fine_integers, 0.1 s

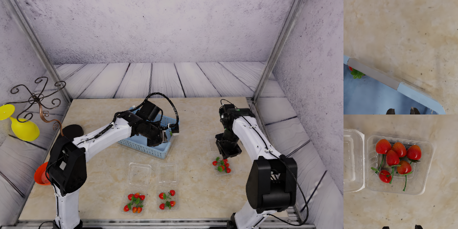R 282 -284 137, -1 1 -100, -96 -29 1, 20. L 364 -32 133, 20 -51 -83, -98 -4 -21, 12. Camera -131 -67 874, 66 0 -75, 0 -100 -1
28250,-28446,13722,25236,-18665,-192,1956,36361,-3199,13279,19689,-20053,7750,1173

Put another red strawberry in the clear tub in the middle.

28239,-28443,13721,25235,-18663,-198,2036,40010,-3973,12392,20550,-16773,8520,420
